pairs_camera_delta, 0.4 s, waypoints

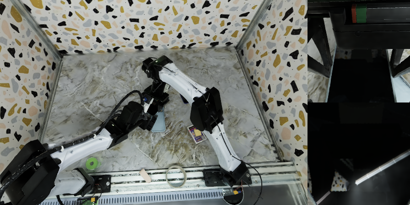R -3 16 780, -19 70 69, 81 51 -30, 74. L -30 45 750, 45 -26 86, 82 51 -27, 92. Camera 775, -1 -45 -89

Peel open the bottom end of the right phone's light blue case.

R: position x=+0 y=+0 z=+0 grip=-40 | L: position x=+5 y=-1 z=+11 rotation rx=+1.2 ry=+1.0 rz=+0.1 grip=+1
